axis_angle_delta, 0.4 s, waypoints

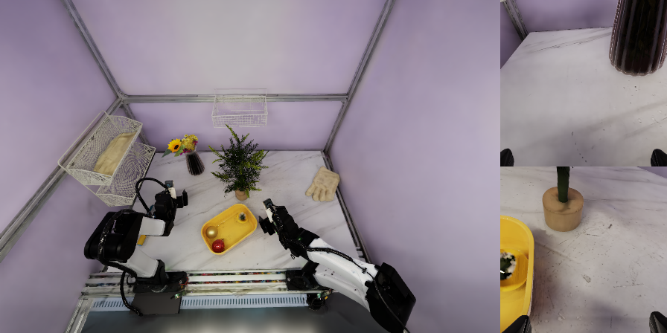R 244 -145 119, 77 32 -55, 47 -87 16, 81. L 380 319 89, 91 19 -37, 14 -98 -14, 92. Camera -130 -55 899, 64 -1 -77, -2 -100 0

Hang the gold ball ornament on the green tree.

right position: -5.5 9.5 0.8; rotation: -0.26 0.77 0.58 29.1; gripper: 7.6
